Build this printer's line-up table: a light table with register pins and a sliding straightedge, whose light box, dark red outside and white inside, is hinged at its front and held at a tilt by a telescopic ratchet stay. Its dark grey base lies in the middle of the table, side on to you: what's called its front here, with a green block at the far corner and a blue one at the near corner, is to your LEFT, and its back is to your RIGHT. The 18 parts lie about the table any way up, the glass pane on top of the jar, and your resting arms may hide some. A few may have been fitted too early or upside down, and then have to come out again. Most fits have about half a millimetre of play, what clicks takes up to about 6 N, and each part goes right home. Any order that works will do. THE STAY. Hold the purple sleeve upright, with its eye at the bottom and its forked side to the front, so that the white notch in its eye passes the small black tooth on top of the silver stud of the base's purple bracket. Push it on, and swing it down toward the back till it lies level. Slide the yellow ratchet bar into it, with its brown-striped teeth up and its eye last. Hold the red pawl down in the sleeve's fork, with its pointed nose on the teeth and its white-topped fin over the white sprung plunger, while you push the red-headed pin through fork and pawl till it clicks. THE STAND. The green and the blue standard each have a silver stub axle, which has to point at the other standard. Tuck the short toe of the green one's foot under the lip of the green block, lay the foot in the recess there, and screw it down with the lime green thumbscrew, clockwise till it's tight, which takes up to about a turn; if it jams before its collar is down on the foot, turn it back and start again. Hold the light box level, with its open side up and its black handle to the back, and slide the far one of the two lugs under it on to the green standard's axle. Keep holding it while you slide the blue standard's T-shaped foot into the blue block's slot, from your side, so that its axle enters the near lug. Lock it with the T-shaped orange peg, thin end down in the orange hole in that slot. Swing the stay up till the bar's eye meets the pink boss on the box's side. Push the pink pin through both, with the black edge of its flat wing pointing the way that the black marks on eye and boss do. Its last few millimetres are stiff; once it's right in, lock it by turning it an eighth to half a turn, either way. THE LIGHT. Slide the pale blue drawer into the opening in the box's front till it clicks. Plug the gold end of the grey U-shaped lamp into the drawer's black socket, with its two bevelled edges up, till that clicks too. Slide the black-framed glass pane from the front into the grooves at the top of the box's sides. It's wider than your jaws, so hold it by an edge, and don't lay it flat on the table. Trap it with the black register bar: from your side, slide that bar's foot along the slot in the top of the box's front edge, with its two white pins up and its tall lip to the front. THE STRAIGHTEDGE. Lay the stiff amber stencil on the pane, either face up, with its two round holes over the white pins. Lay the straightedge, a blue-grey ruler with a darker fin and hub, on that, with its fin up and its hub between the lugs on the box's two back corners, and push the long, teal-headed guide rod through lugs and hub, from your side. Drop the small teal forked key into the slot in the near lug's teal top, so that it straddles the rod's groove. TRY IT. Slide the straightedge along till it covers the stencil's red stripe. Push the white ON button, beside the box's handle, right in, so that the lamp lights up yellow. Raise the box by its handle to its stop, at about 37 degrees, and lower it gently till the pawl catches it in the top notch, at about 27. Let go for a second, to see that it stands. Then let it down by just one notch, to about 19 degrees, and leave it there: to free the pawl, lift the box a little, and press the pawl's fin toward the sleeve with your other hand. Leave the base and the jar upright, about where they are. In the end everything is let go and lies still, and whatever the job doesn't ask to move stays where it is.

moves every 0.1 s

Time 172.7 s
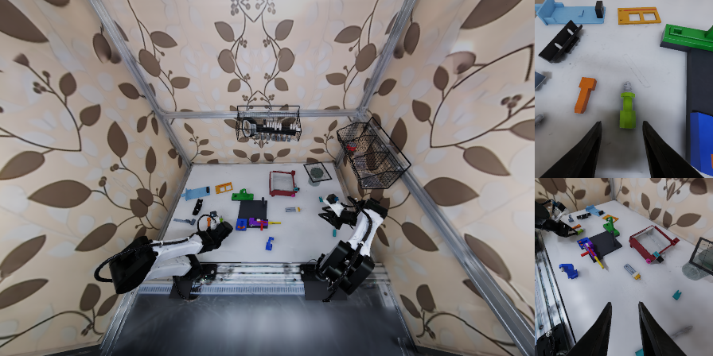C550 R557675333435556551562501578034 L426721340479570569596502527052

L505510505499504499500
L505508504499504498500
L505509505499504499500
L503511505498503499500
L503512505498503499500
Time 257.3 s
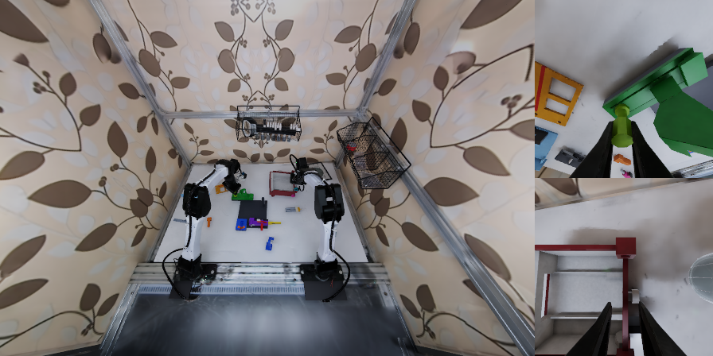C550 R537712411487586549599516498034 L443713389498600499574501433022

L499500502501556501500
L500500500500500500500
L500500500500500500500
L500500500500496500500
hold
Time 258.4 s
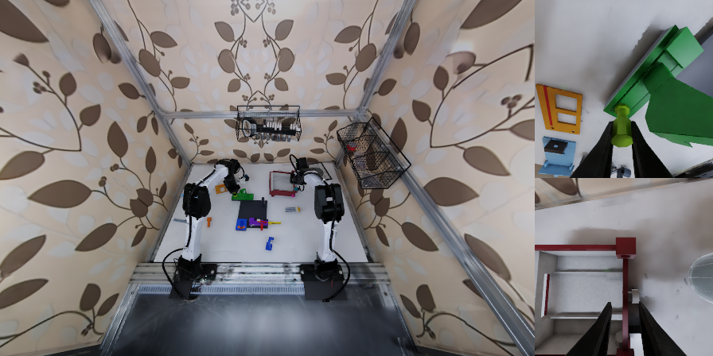C550 R537712411487586549599516498034 L442713389497600500558502418022

L500500500500500500490
hold
hold
L500500500500500500520
L500500500500500500520
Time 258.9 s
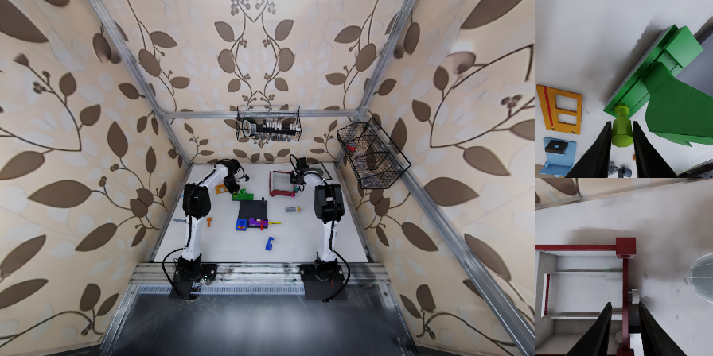C550 R537712411487586549599516498034 L442713389497600500557502418033

L500500500500500500513
hold
L500488499
L500476499
L507458490503501495500
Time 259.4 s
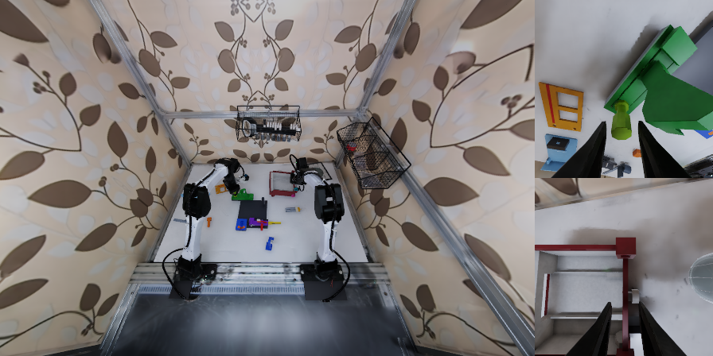C550 R537712411487586549599516498034 L442710389497600500557502418040

L513445481506502490500
L521437465508503483500
L528433457509505479500
L534437454510507475500
L538442456510508472500
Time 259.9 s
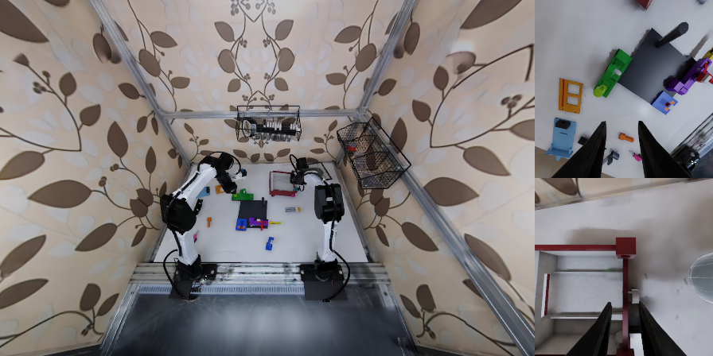C550 R537712411487586549599516498034 L449683373517598512553501415040

L542452453510510468500
L546457451510512466500
L547471452510514465500
L549480456510516465500
L546497463509516467500
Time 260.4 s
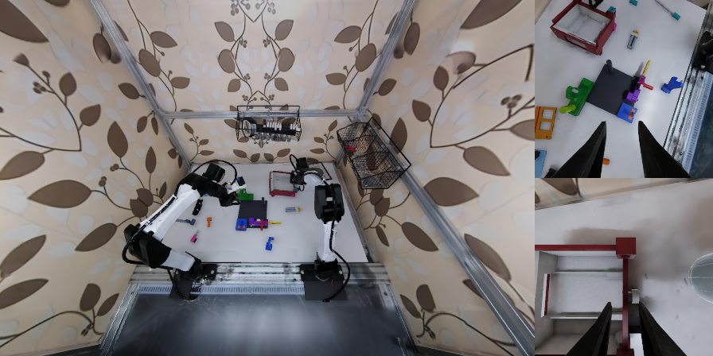C550 R537712411487586549599516498034 L461672348553583516539493408040

L545505468509516469500
L543514472509516470500
L542516475510516471500
L540521477511516471500
L539523477511516471500
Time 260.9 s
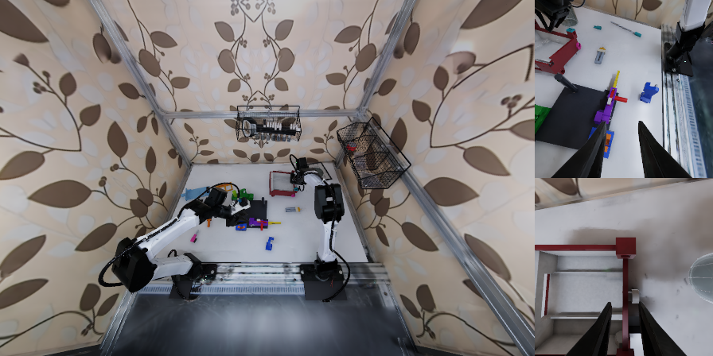C550 R537712411487586549599516498034 L472688331576565506519487403040

L536523480511516473500
L534520483512515474500
L531513489512513476500
L527513490511512479500
L524508492510510481500
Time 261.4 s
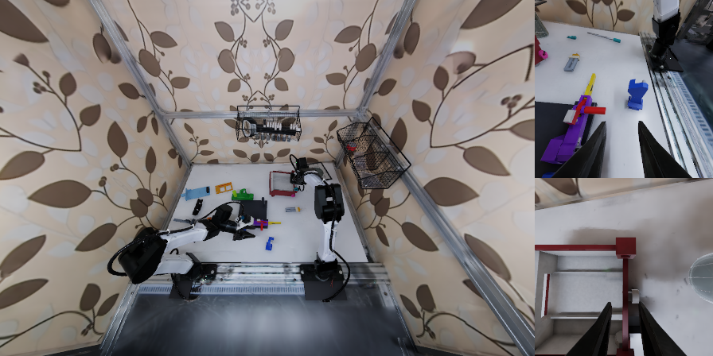C550 R537712411487586549599516498034 L479704321587549496502488401040

L521506493510509482500
L519504494509509484500
L517504494508508485500
L515504493508508486500
L513506491507508487500
